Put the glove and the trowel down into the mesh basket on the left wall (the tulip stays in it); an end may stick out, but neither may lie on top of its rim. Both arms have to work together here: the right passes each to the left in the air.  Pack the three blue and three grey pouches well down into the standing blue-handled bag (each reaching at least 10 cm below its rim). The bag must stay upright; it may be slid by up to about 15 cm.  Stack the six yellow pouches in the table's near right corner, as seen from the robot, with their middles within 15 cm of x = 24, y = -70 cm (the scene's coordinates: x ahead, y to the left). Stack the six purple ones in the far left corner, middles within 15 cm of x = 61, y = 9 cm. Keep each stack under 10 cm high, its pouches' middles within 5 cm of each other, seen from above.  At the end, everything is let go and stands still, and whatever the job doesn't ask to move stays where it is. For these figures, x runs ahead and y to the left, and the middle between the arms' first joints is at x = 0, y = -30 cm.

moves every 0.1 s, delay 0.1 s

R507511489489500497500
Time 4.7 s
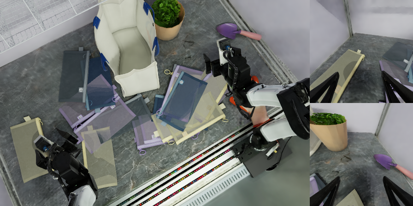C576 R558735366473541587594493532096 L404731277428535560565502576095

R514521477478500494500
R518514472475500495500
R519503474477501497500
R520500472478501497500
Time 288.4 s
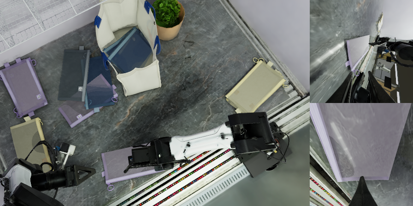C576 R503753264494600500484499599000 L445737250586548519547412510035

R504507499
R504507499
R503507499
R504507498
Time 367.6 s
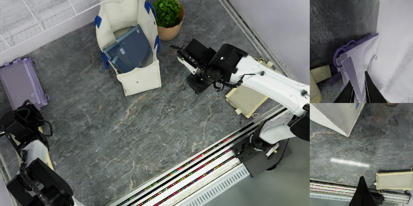C576 R534715326488598515576499565000 L376745315464554576476416548020

L498493502
L498497501
hold
hold
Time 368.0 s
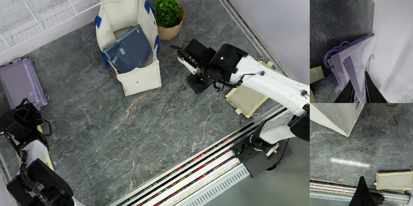C576 R534715326488598515576499565000 L375742316463551578478414546020

hold
L500502499
L501502499
L501502499
L501502499
L501502499
L501502499
L501502499
L508502486
L515502473499501499500
L518493465496500498500
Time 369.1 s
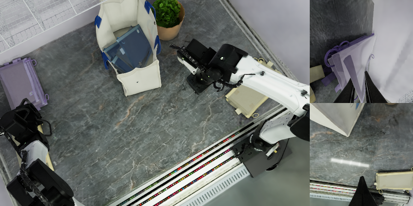C576 R534715326488598515576499565000 L377743314463551578478414546020

L514482464494499497500
L502478462487496501510
L496486457479493503510
L492504452471491505514
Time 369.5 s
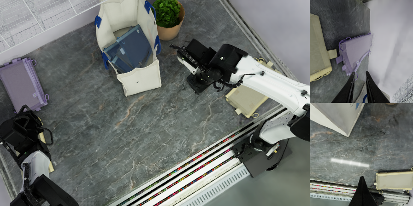C576 R534715326488598515576499565000 L380732306461553575480415549027

L488518448465489505509
L483523448464487505513
L479520449465487506508
L479518450465487507512
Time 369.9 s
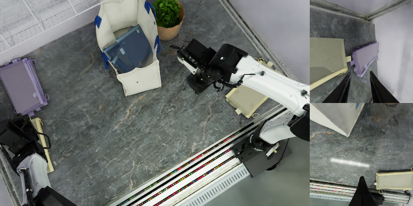C576 R534715326488598515576499565000 L377732295450567556481429568044

L479517451465487507508
L481516451464486507512
L483518452464486507508
L486521453463486506511
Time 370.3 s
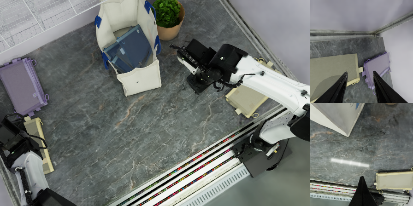C576 R534715326488598515576499565000 L370731284437572531479447582059

L488524453462487505507
L487526455462487505500
L486526457463487505500
L483535458465487505500
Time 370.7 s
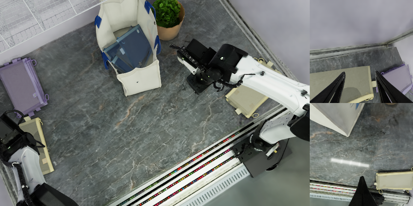C576 R534715326488598515576499565000 L364733274429570502473469591067

L482543458466488503500
L487546465473491501500
L491543474481493499500
L494534481488495499500
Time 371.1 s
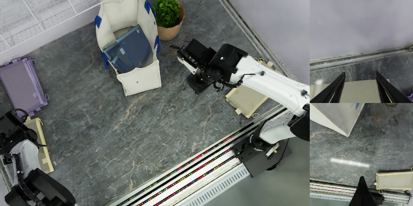C576 R534715326488598515576499565000 L360743267427565480466492594067

L495530486493496499500
L498531487493496499500
L501534486492497497500
L503531484492497497500
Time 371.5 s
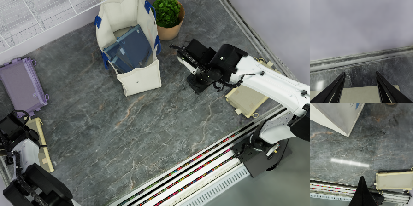C576 R534715326488598515576499565000 L359748266427564477465493594067

L504526484492497496500
L504521484492497497500
L505521483492497496500
L505521483492497496500
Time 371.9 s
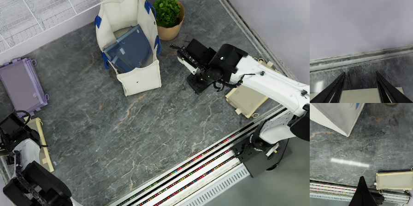C576 R534715326488598515576499565000 L358750266426564477465493594067

L505521483492497496500
L505519484493497496500
L505514487494498497500
L505511491496499496500
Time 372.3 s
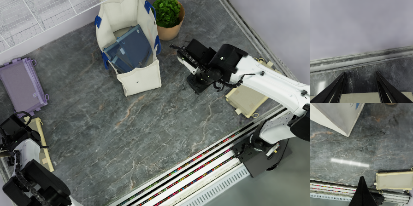C576 R534715326488598515576499565000 L358752264427563473463497593067

L505511493497499496500
L505510495498500496500
L505509497499500496500
L505509498500501496500
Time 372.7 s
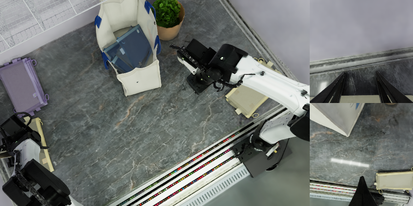C576 R534715326488598515576499565000 L358752263427561471462499593067

L505509499500501496500
L504509499500501496500
L504508499500501497500
L504508499500501497500
L504508499500501497500
L504509499500501496500
L504509499500501496500
L504508499500501496500
L504508499500501497500
L513508500500499497500
L522508502500498497500
L530508505500499496500
L535508508500499496500
L539507512501501495500
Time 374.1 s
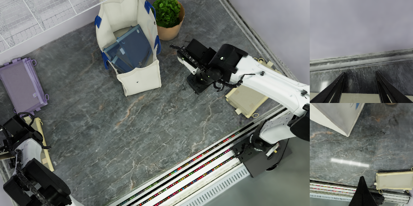C576 R534715326488598515576499565000 L360752261427559467459500591067

L542507515502502494500
L546507518502503493500
L548507519503503492500
L551507521503503492500
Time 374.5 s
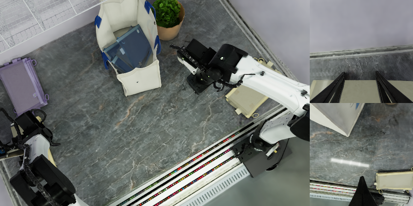C576 R534715326488598515576499565000 L368752263426557464457500590067

L552507521503503492500
L552507523503504492500
L552507523503504491500
L550508527504507491500
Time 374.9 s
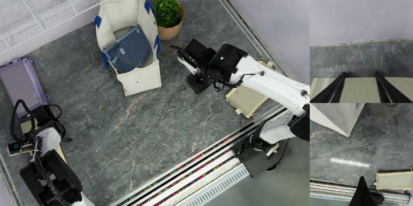C576 R534715326488598515576499565000 L379752267425556464457500590067

L549508531505509490500
L548507536505516490500
L548507540506521490500
L550507539506527490500
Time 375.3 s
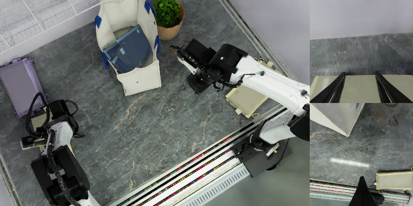C576 R534715326488598515576499565000 L389752273423555468462500593067

L549506540506530490500
L550506539505532490500
L551505539504534491500
L553507530502533490500
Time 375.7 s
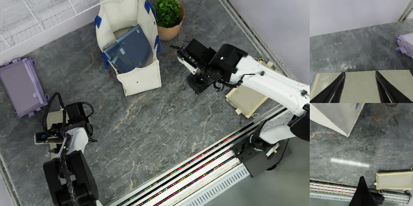C576 R534715326488598515576499565000 L400752278418556485483500598067

L555509521500532489500
L543509517499525490500
L531509516499518490500
L520500513496514490500
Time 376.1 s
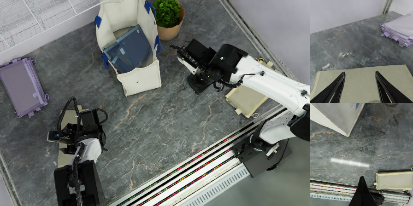C576 R534715326488598515576499565000 L410752279417556502502500600067

L517491510494512489500
L515480510495512489500
L511471510496510491500
L508464514499510492500
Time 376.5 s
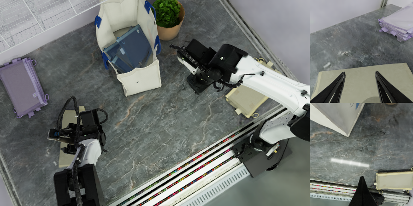C576 R534715326488598515576499565000 L412751279422562503508505600067

L505457520503509494500
L506452514511510488496
L508449506518512482500
L510450495522513479492
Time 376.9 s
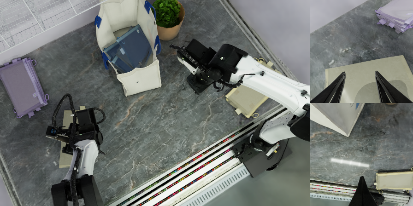C576 R534715326488598515576499565000 L415747278432573506516507598065

L513457489521514479494
L516468489520515479492
L517473491520516479494
L517475491521516479492
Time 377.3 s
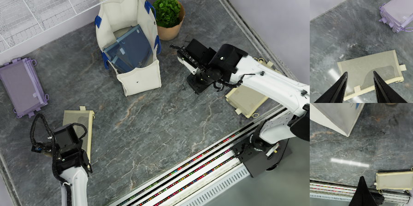C576 R534715326488598515576499565000 L417739269453586521520488597055

L517473492523517480494
L518471493524517481492
L519470492524517483494
L521468491525516484493
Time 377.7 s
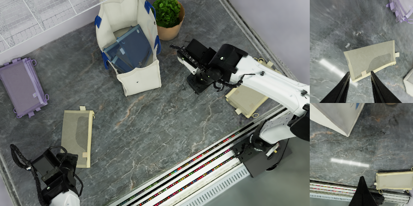C576 R534715326488598515576499565000 L421738259479591536519467593045

L521468489525515484495
L522469488526514485500
L523471488526514486500
L514476487524510491500
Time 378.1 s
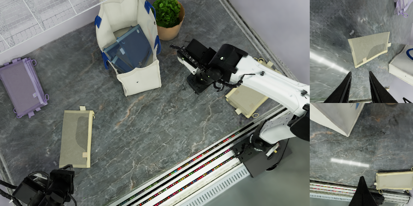C576 R534715326488598515576499565000 L426735250503585552510448585039

L504480486521506496500
L498483495516506502500
L498485503511507506500
L498484509509508509500
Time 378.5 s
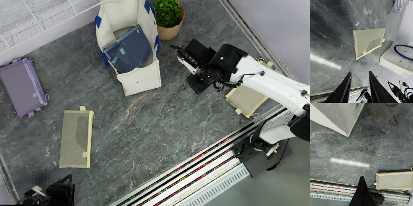C576 R534715326488598515576499564000 L428733243513575564500435576039

L496485510507507510500
L494486509506506511500
L493486509506505511500
L492487507505503510500
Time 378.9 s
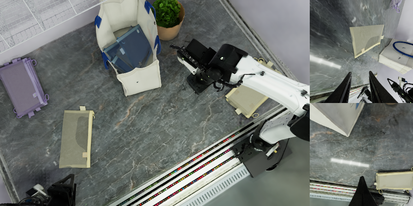C576 R534715326488598515576499564000 L429732244515573566502433574039

L492489506504502509500
L493492505502502506500
L494495503501501504500
L495497502
